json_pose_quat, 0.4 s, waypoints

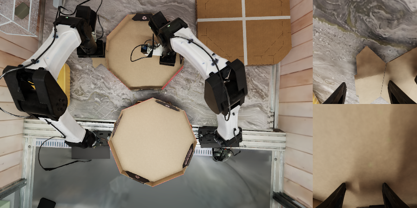R 370 -68 15, -1 -1 -100, 99 -14 -1, 60. L 390 271 20, -1 17 -98, 3 -98 -17, 64. Camera 139 -13 739, 2 0 -100, -3 -100 0
{"right": {"position": [0.370, -0.068, 0.015], "rotation": [0.001, -0.754, -0.657, 0.005], "gripper": 0.060}, "left": {"position": [0.390, 0.271, 0.020], "rotation": [0.088, -0.996, -0.013, 0.004], "gripper": 0.064}}

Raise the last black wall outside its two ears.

{"right": {"position": [0.370, -0.065, 0.002], "rotation": [-0.002, -0.754, -0.657, 0.008]}, "left": {"position": [0.392, 0.254, 0.014], "rotation": [-0.019, -1.000, -0.008, 0.003], "gripper": 0.050}}
